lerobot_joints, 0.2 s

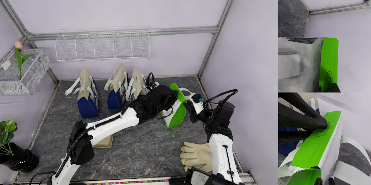R joints -26 61 38 -4 -55 -35, 323 -313 227, 82 50 -26, 55 -81 20, 8. L joints -61 130 122 -10 -14 -86, 361 -259 266, 66 -69 -32, 12 -32 94, 15. Camera -88 -67 824, 64 -1 -77, -4 -100 -2
{"right_j1.pos": -26.1, "right_j2.pos": 60.5, "right_j3.pos": 37.6, "right_j4.pos": -4.3, "right_j5.pos": -54.9, "right_j6.pos": -34.9, "right_grip.pos": 8, "left_j1.pos": -61.2, "left_j2.pos": 129.9, "left_j3.pos": 122.2, "left_j4.pos": -10.1, "left_j5.pos": -14.5, "left_j6.pos": -85.9, "left_grip.pos": 16}

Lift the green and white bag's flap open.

{"right_j1.pos": -26.1, "right_j2.pos": 60.7, "right_j3.pos": 38.0, "right_j4.pos": -5.2, "right_j5.pos": -54.8, "right_j6.pos": -35.1, "right_grip.pos": 7, "left_j1.pos": -62.0, "left_j2.pos": 128.8, "left_j3.pos": 121.9, "left_j4.pos": -9.4, "left_j5.pos": -14.3, "left_j6.pos": -85.4, "left_grip.pos": 14}
